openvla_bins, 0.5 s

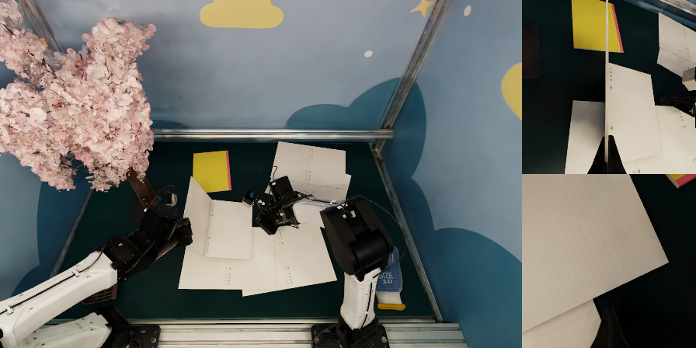R -7 162 968, -55 31 78, 43 -69 58, 0. L -217 149 821, 22 -14 96, 95 -19 -25, 2. Camera 885, 1 -63 -78

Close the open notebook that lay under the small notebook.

109 144 132 137 113 136 0 150 133 127 135 84 164 0
